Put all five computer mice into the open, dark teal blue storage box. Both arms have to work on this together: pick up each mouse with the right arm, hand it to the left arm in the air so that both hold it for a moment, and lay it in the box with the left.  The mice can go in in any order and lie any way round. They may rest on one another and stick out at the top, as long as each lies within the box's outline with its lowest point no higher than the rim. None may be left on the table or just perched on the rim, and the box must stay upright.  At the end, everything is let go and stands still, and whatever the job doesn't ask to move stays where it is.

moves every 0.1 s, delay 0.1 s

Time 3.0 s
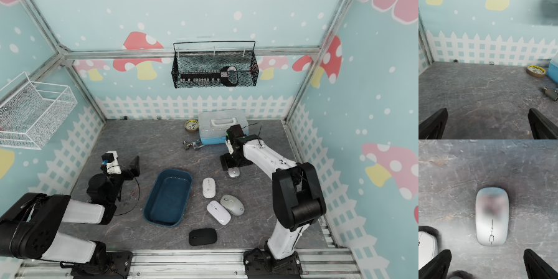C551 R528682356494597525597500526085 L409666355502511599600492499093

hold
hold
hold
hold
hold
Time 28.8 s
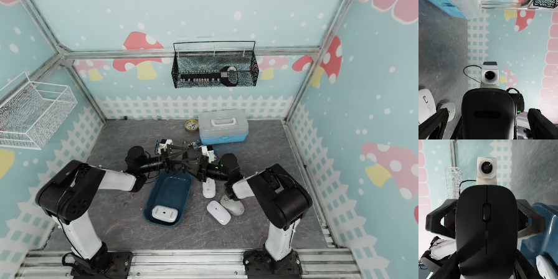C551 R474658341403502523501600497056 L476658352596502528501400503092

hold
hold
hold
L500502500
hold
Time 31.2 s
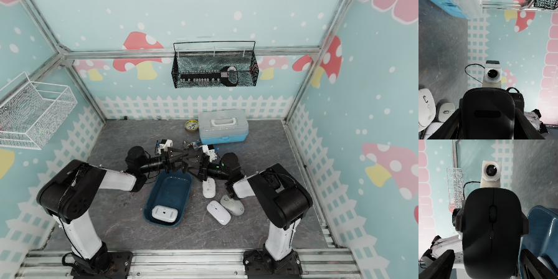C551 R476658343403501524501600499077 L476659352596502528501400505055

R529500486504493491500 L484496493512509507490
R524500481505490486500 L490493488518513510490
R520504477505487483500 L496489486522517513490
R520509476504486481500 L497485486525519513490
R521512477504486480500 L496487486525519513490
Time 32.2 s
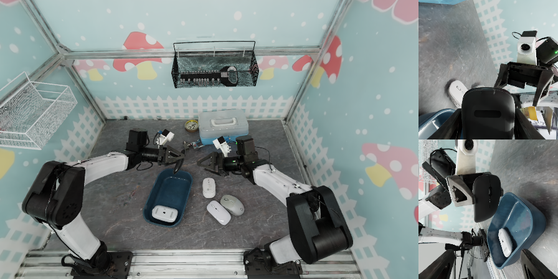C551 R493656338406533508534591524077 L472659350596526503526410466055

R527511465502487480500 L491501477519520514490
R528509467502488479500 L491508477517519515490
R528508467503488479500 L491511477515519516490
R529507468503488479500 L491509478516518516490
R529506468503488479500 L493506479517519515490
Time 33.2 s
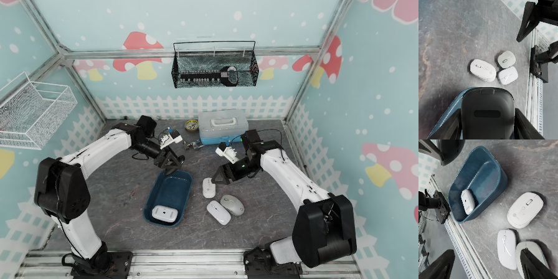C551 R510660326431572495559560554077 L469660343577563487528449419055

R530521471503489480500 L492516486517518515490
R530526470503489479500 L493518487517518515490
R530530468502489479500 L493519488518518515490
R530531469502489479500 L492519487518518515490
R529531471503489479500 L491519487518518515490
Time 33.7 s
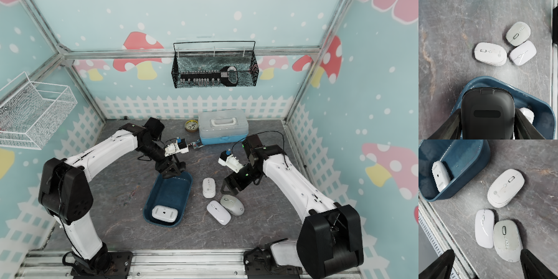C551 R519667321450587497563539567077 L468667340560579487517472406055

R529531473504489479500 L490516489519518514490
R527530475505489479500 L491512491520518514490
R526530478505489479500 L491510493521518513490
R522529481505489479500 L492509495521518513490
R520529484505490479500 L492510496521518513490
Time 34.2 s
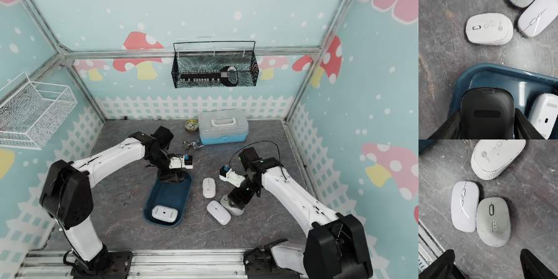C551 R527678314472596500559517579077 L467677336541591493500492400055

R516525487505491481500 L493517498519516512490
R514521490504493484500 L494523499517514510490
R512512492502497489500 L494525501513510506490
R511508491500499493500 L496522503509506503490
R510506489498501495500 L498518504506504500490
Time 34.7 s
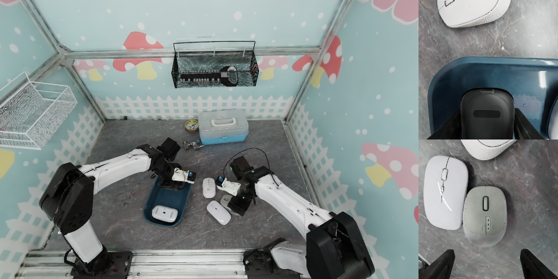C551 R530685313489599506552500586077 L465688334526596503483508402055

R509506487497501496500 L500516503504503499490
R508505485496501496500 L499517499502503500490
R507504485495501497500 L498517496
R506503486496501497500 L497515495
R505502489496501498500 L498514495
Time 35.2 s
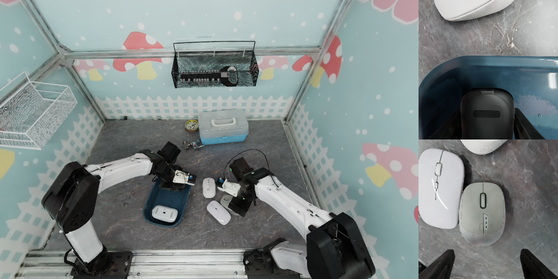C551 R531686313492599507551499586077 L465693336527596508482513403055

R503501492497501499500 L498513494
R502501496 L497514494
L497513493
L497510493
L497507493
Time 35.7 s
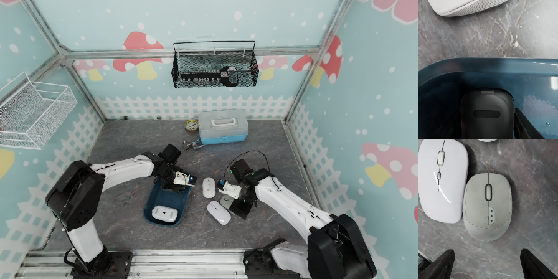C551 R532686310493600504552500586077 L465697337527596509482514403055

L497505492
L496505492498502501490
L496504492498502501490
L498501495
L498501495
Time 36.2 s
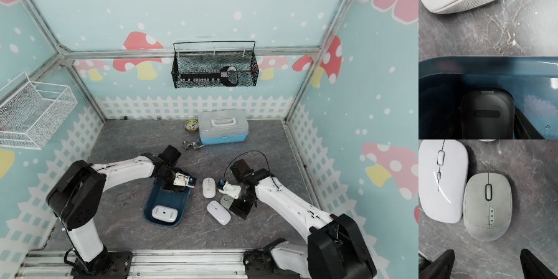C551 R532686310493600504552500586077 L465698336527596508481514403055

L498501495
L498501496
L499501496
L499501497
L499501497
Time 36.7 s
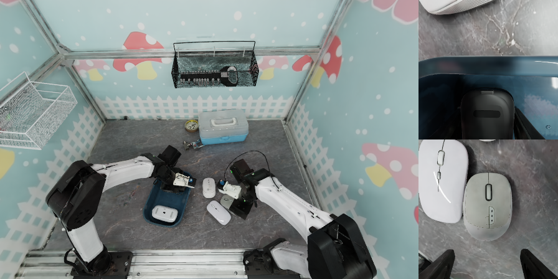C551 R532686310493600504552500586077 L465698336527596509480514403055

L499501497
L499501497
L499501497
L499501497
L499501497
L499501497
L499501497
L499501497
R500505500500502500500 L499501497498500500514
R500509499500503500500 L499501498498500500510
R500516499500504500500 L499498498498500500509
R500519500501504500500 L500494503
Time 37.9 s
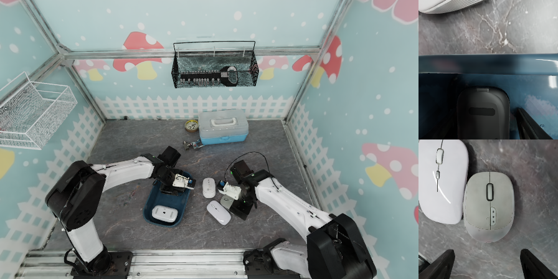C551 R532688310493600504553501585077 L464699334527596506479511403065

R499520503501503500500 L500480506
R498517505 L500469509504499499500
R498514506 L501460511505499498500
R498509506 L505460516508499497500
R498506505 L507460519509499496500
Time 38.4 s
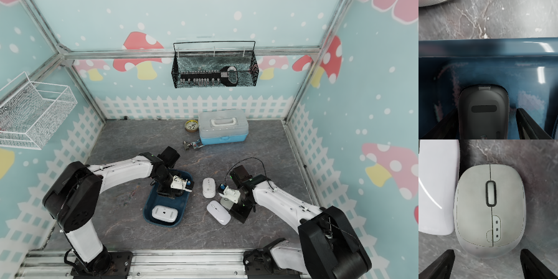C551 R533695309493600503555501584077 L462696330524597499479504402065

R498505504 L507464519509500496500
R499505503 L506466519508500496500
R500505501 L507466520509500496500
R500504501 L507467520510499496500
R500504501 L507468520510499495500
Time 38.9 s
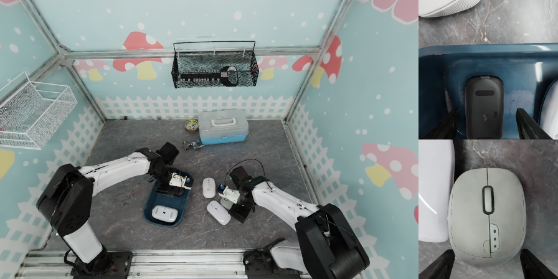C551 R532697310493600504555500584077 L462690330523597498479503402065

R500504501 L506469520510499495500
R500504501 L507469521510499495500
R500503501 L507470522510499495500
R500502501 L507473522510499495500
L507475522510499495500
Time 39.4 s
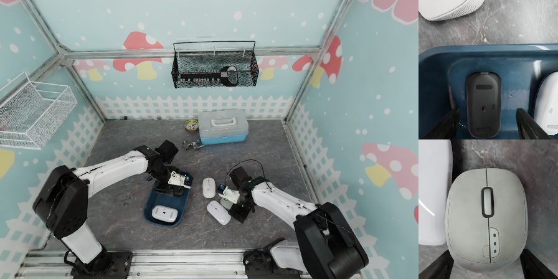C551 R532698310493600504555500584077 L462686329523597498479503402065

L507477522510499495500
L508477522510499495500
L508477523511499495500
L508477523511499495500
L507480520510499495500
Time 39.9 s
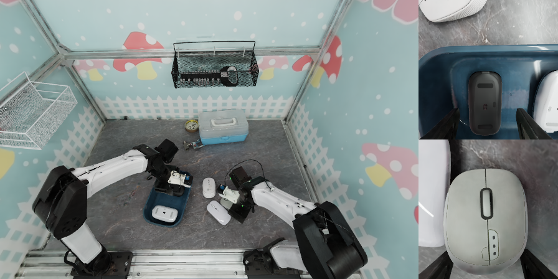C551 R532698310493600504556501583077 L462684330524597499479505402065

L504488515507500497500
L502496509504500499500
L500501504
L499502502
L499502501
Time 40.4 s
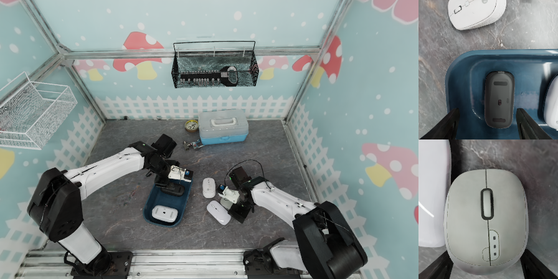C551 R532698310493600504555501583077 L463680334528596506480512403065

L499502500
L500502500
L500502500
L500502499
L500502499
L500502499
L500502500
L500502499
L500502499
R500500500500500500460 L500499500496497498528
R500500500500500500460 L500496500493494495528
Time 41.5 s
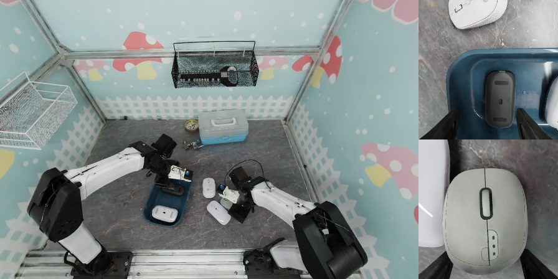C551 R532698310493600504555500583068 L463680334527596507480513403071

R500500500500500500460 L501488501488490491515
R500500500500500500460 L503483499483487488500
R500500500500500500460 L504478497480486486500
L505477494478485484500
R500491500 L505476491476485484500
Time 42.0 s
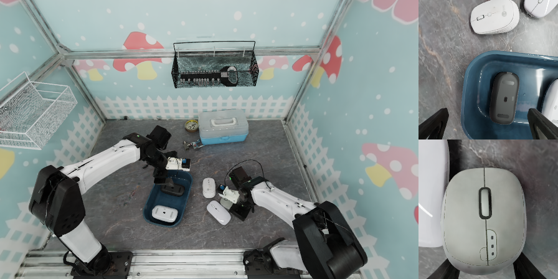C551 R532698310493600504555500583059 L463673339538593502494505400092

R500483500 L505475490475485484500
R498468501498502503490 L506477490476486484500
R495455504498504507490 L506480490477486485500
R493454505498504509490 L506485490480489487500
R489455503494507513490 L507486492480489487500
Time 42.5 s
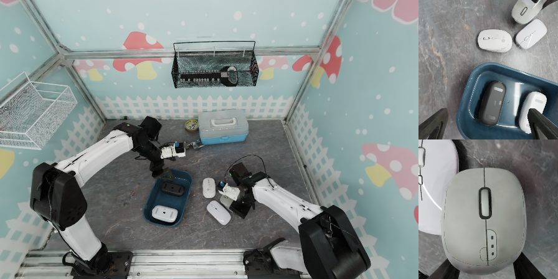C551 R532691311492600504556502583059 L463664340554584492511484402092

R485457500490508517490 L507487494480488486500
R485464499490507516490 L506489495483490488500
R478466502489508519490 L506490496482488487500
R473468502486509521490 L507491497480487485500
R468464507485511524490 L507493498478485483500
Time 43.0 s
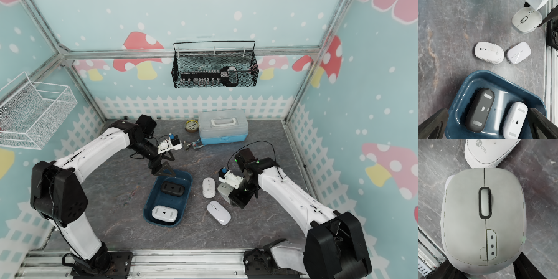C551 R527677314476597497562517577059 L464660340566574488521466408092

R465460511486513527490 L506497499477485482500
R464460510486513528490 L506501498476485482500
R464461510485513528490 L507500500477485482500
R463465510485513528490 L508499501478485481500
R463468512485513529490 L507497502478484481500
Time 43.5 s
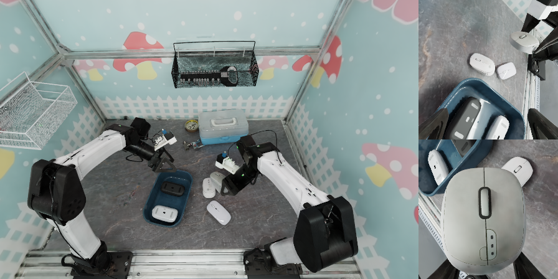C551 R516667319451586488564545562059 L464660342580559487530442424092

R463472513486513529490 L507495502479484481500
R462475517487514530490 L506490504480484480500
R462477521489514530490 L506484505482484480500
R462479522489514531490 L505479506484485479500
R463483520488513531490 L505478507485485479500
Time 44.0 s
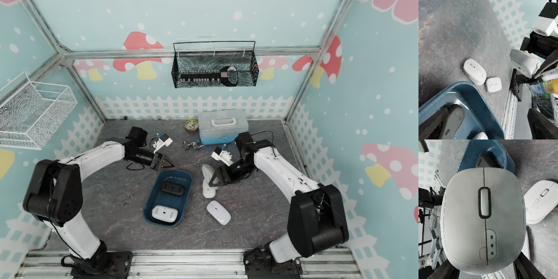C551 R504662324427567485557571541059 L465664343591541493532419451092

R463484521488513531490 L505479508485485479500
R463482522490512531490 L504479508486485480500
R462479523491511531490 L504477510487485480500
R462476525492511532490 L503474511488485480500
R463474526493511532490 L503473511489485480500
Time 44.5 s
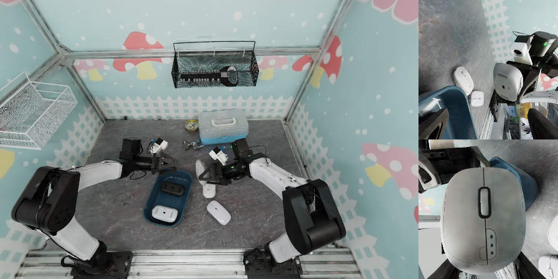C551 R493665328410542492541590515059 L465665344597523507524405479092

R466471526495510532490 L502474510489485481500
R467468526496511532490 L502479510489485482500
R470467522498509530490 L501485509489487485500
R473466519500508528490 L502488506491489487500
R479466515503507523490 L504488503495492490500
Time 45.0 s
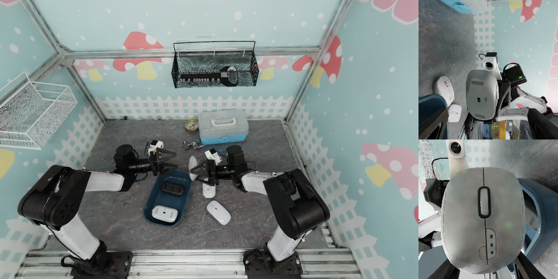C551 R482666335402519501519598496059 L465660348597507523507400499092

R485466512506506518490 L505492500498495493500
R491466510509504514490 L509495499499497496500
R495470507510503510490 L513498498
R495478505509502507490 L518500498
R495483505508501505490 L518501499
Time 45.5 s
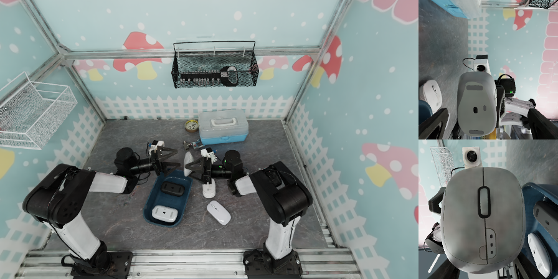C551 R477661337400505505505600492059 L468658349596502527501400504092

R495486504508501504490 L517500501
R496487505508501504490 L513498502
R496485506508502504490 L512496503503498499500
R496485506508502504490 L511496502502499499500
R496485506508501504490 L511497502
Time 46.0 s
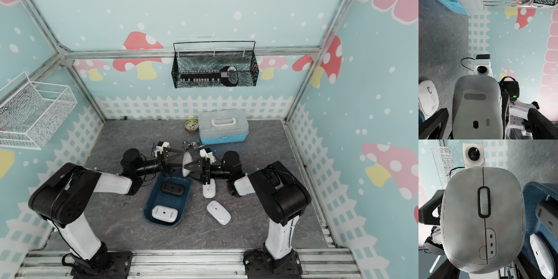C551 R476661337400505505504600491059 L473659348596503527501400504092

R496485506509501504490 L512498502
R496485506509501504490 L510499501
R496484506509501504490 L508498501
R497484506509501504490 L505498501
R498484507509501504490 L503498501
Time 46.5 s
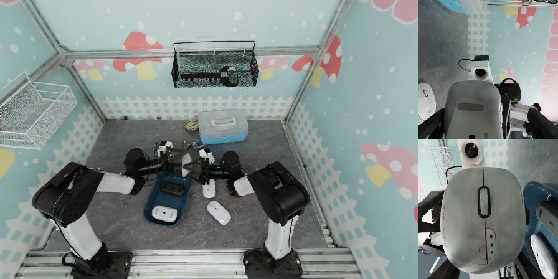C551 R475661336400504505504600491059 L476659349596503527502400504092

R498484506509501504490 L503498500
R498484506509501504490 L503498500
R498486505508501503490 L503498500
R499490504506501502490 L502498500
R500495502504501501490 L501497500
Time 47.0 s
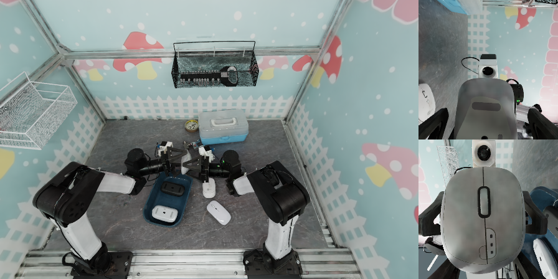C551 R475659338400502506501600496059 L477659349596503528501400504092

R500497501 L500497500
hold
hold
hold
hold
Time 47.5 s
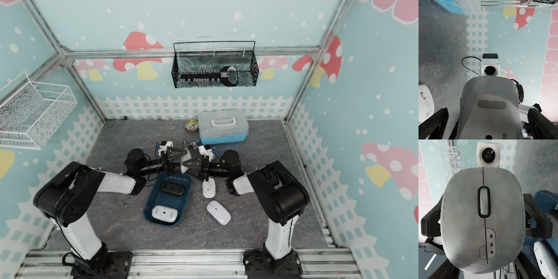C551 R475658338400501506501600499059 L477658349596502528501400503092

hold
L500500500500500500460
L500500500500500500460
L500500500500500500460
L500501500500500500460
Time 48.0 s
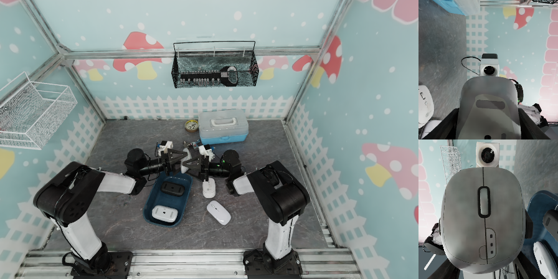C551 R475658338400501506501600499059 L477658349596501528501400503062

L500501500500500500460
L500501500500500500460
hold
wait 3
R501499499499500500526
R502499499499499500526
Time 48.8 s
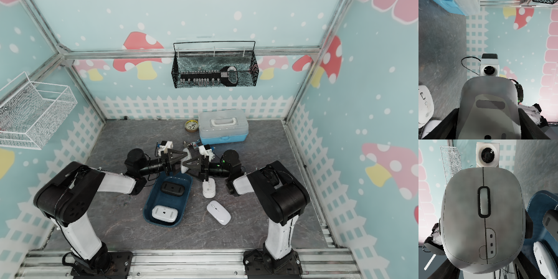C551 R475658338400501507501600499059 L477658349596501528501400503062

R508499499500499500523 L494500499
R515501499 L489499499
R523503497500499497500 L483498497503502502490
R530506495500498495500 L479498494505504503490
R527509488502496490500 L482499489510508508490
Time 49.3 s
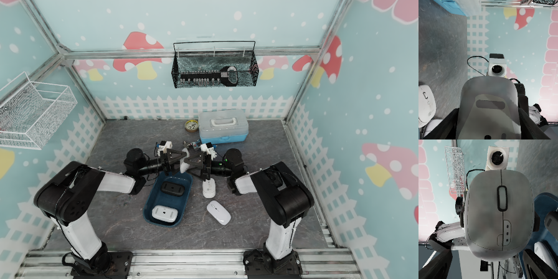C551 R478655339400500507500600502083 L475659350596502528501400503062

R521514483503494485500 L487497483514513511490
R517519477503492481500 L492494479518517514490
R517522477502492479500 L493493479521518514490
R519523478502492479500 L492495480521519515490
R520525477501492478500 L491499477520519515490
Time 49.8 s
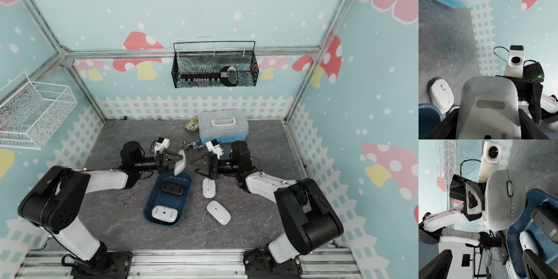C551 R484652335401515504516597516083 L471659346598512516515402485062

R521526475500493478500 L491501476518519516490
R521525474501493478500 L490502472517520515490
R523523474501494478500 L489501470517520515490
R523520475502494478500 L487500468516520515490
R523518476503494478500 L487501468516519515490
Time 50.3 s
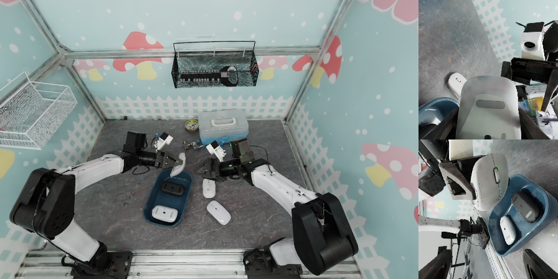C551 R490654328408538499536589528083 L470658343595530500527414456062

R522517476503494478500 L487503469515519515490
R522516475503494479500 L487505469514519516490
R522516475503494479500 L487506470514519516490
R521517474503494479500 L489507470513519516490
R520519475504494479500 L490507470513519516490
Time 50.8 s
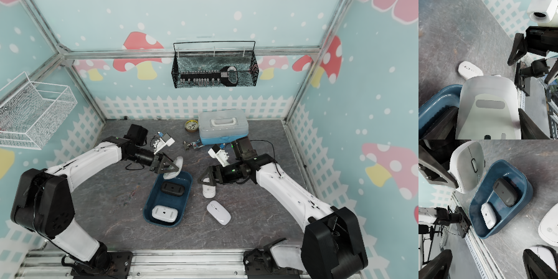C551 R497656322419559500554574541083 L467658337587549492531434431062

R520523476504494479500 L489508472513518516490
R520526477504494478500 L488509473514518516490
R521532477503495478500 L488510474515518516490
R523538476502495478500 L488509475516518516490
R524543476502496478500 L488508476517518515490
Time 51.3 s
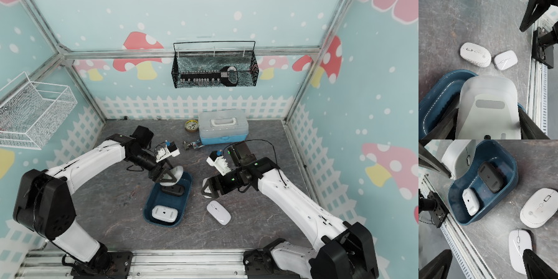C551 R501660316435576504564553555083 L465664331572568486525456414062

R524543477502496477500 L487509476517518515490
R524542477504496478500 L486513475516517515490
R524540479505496478500 L485517475516517516490
R524540481505496478500 L485518476516517516490
R522538485506497478500 L486516479517517516490
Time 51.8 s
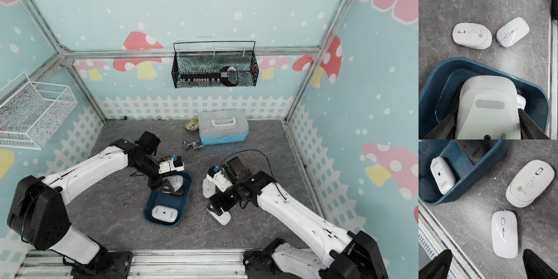C551 R508672308454589508570530565083 L463671325554584489511480403062

R519539489506497479500 L487515482518516515490
R518538491507498479500 L487515485518516515490
R516533495506499481500 L487517488518516515490
R514529498505500483500 L488519492517516516490
R513522500501503487500 L489523494513512512490
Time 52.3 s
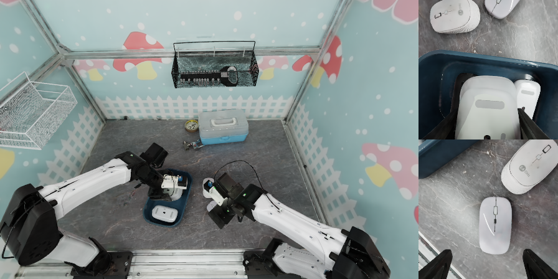C551 R511682304472595516567507574083 L461679320536593500491503400062

R512519498499504491500 L490523496509507508490
R511516496497504493500 L490521497505504505490
R510515494496504495500 L493517497503503503490
R510514493495504495500 L495514496501502502490
R510515492494503495500 L495515493
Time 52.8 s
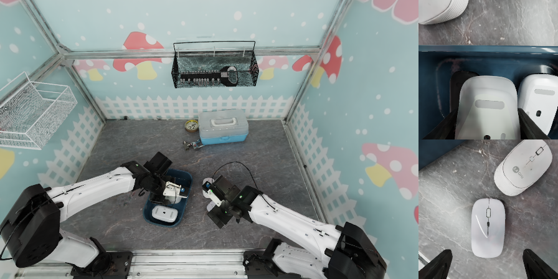C551 R511684305478595521567500574083 L460686320528595509482514403062

R509513493495503495500 L494516491497501502490
R507508494496502497500 L493515490496501502490
R505504496498501498500 L493515490496501502490
R503501498 L493514490496501502490
R502501499 L493513489496501502490
